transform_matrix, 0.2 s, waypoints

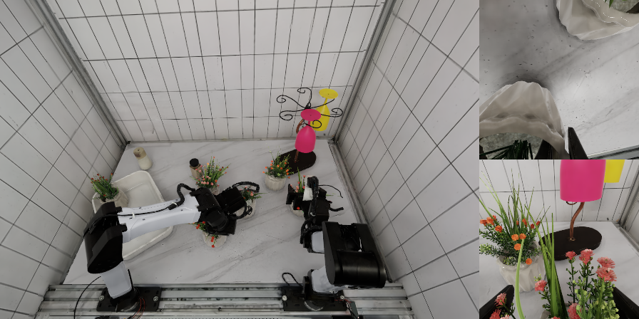R 360 -312 116, 98 5 -19, 4 -100 -5, 93. L 201 -14 87, 13 -11 -98, -15 -98 9, 12. Camera -133 -94 862, 65 3 -76, 0 -100 -4
right matrix: 0.187 0.040 0.982 0.360 -0.041 -0.998 0.048 -0.312 0.981 -0.049 -0.185 0.116; gripper: 0.093
left matrix: 0.979 -0.153 0.132 0.201 -0.138 -0.984 -0.113 -0.014 0.147 0.092 -0.985 0.087; gripper: 0.012

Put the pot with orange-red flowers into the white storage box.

right matrix: 0.187 0.040 0.982 0.360 -0.041 -0.998 0.048 -0.312 0.982 -0.049 -0.185 0.116
left matrix: 0.977 -0.154 0.147 0.201 -0.134 -0.982 -0.135 -0.016 0.165 0.112 -0.980 0.106; gripper: 0.000
